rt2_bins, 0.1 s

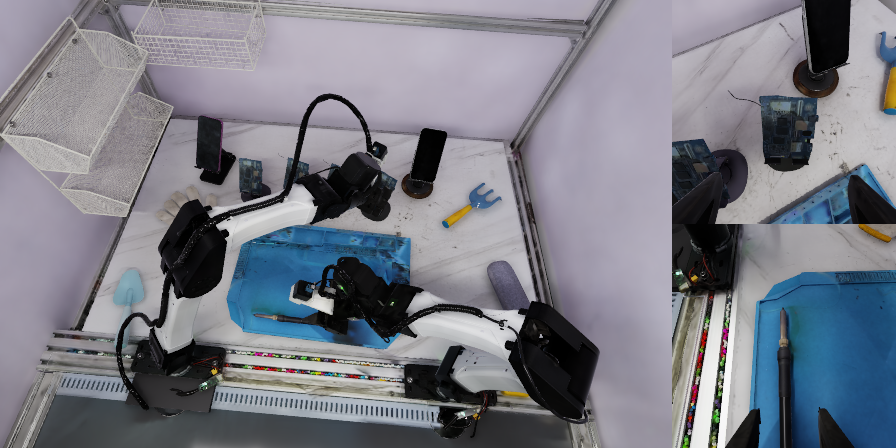R 112 20 92, 4 76 -65, 100 -5 0, 38. L 407 -99 166, 66 -39 -64, -51 -86 -1, 79. Camera -127 -37 889, 50 2 -86, 8 -100 3

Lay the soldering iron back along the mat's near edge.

1 128 128 128 128 128 128 150 128 128 128 128 128 128 36
